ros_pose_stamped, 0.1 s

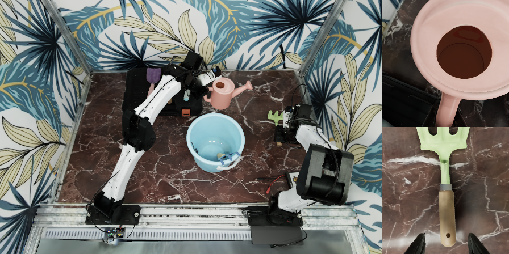R 318 -379 59, 39 -4 -92, -10 -99 0, 48. L 497 -54 142, 30 -49 -82, -91 -40 -9, 16. Camera -141 -10 940, 50 2 -87, 1 -100 -2
right_pose: {position: {x: 0.3176, y: -0.3789, z: 0.0587}, orientation: {x: 0.979, y: -0.051, z: 0.198, w: 0.010}}
right_gripper: {position: 0.0485}
left_pose: {position: {x: 0.4967, y: -0.0537, z: 0.1416}, orientation: {x: 0.791, y: -0.533, z: 0.273, w: 0.125}}
left_gripper: {position: 0.0156}

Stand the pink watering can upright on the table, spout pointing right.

right_pose: {position: {x: 0.3306, y: -0.3824, z: 0.0357}, orientation: {x: 0.978, y: -0.034, z: 0.204, w: 0.007}}
right_gripper: {position: 0.0473}
left_pose: {position: {x: 0.5055, y: -0.0674, z: 0.1117}, orientation: {x: 0.792, y: -0.528, z: 0.278, w: 0.128}}
left_gripper: {position: 0.0000}
